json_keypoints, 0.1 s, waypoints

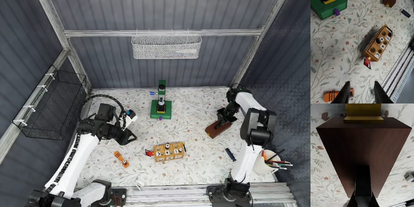R 364 -355 72, -12 19 -97, -86 -51 1, 14. L 222 165 216, 21 -58 -79, -70 -65 29, 35. Camera -122 54 880, 63 -1 -77, -2 -100 -1
{"right": {"points": [378.3, -377.6, 188.7, 378.6, -346.4, 71.6, 349.4, -363.6, 71.8]}, "left": {"points": [196.2, 234.6, 309.9, 202.1, 146.9, 223.8, 241.0, 182.7, 207.7]}}

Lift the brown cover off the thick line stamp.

{"right": {"points": [382.0, -373.4, 180.8, 378.4, -345.7, 63.7, 361.1, -355.8, 63.6]}, "left": {"points": [195.0, 234.4, 310.4, 201.7, 146.7, 224.2, 240.4, 183.1, 208.1]}}
